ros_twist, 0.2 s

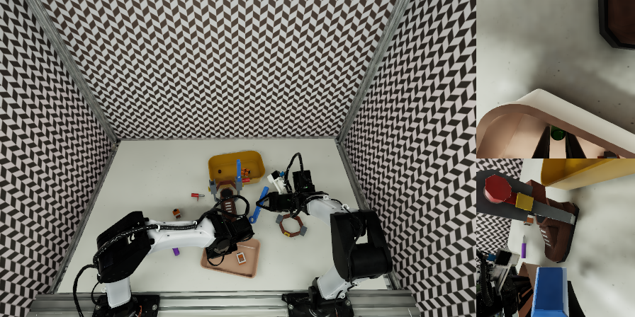R 315 -136 100, 22 83 -52, 31 -56 -77, 12. L 180 12 24, 20 6 -98, 27 -96 0, 14. Camera -114 -56 892, 63 0 -77, -1 -100 -1

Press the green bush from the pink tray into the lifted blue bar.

right_twist: {linear: {x: 0.000, y: 0.000, z: 0.000}, angular: {x: 0.00, y: 0.00, z: 0.00}}
right_gripper: {position: 0.000}
left_twist: {linear: {x: -0.005, y: 0.006, z: 0.101}, angular: {x: 0.00, y: 0.00, z: 0.00}}
left_gripper: {position: 0.000}
